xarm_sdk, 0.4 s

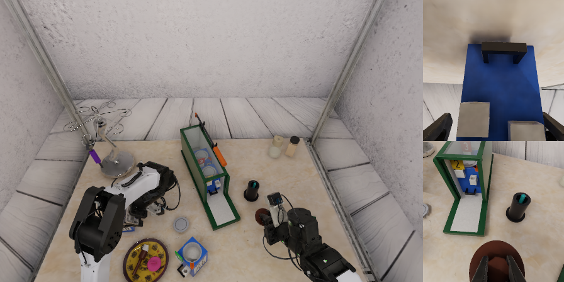R 257 -199 162, 77 32 -54, 38 -92 0, 20. L 322 288 83, -6 72 -69, -99 -11 -3, 94. Camera -75 5 863, 69 -4 -72, -4 -100 2
right.set_servo_cartesian([256.8, -198.6, 162.3, -179.8, -57.1, 22.5])
right.set_gripper_position(184)
left.set_servo_cartesian([322.4, 288.0, 83.2, -177.4, 46.0, -81.6])
left.set_gripper_position(847)

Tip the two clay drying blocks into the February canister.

right.set_servo_cartesian([256.8, -198.6, 162.2, -179.8, -57.1, 22.5])
right.set_gripper_position(0)
left.set_servo_cartesian([316.8, 293.8, 79.1, -179.6, 46.2, -82.4])
left.set_gripper_position(848)
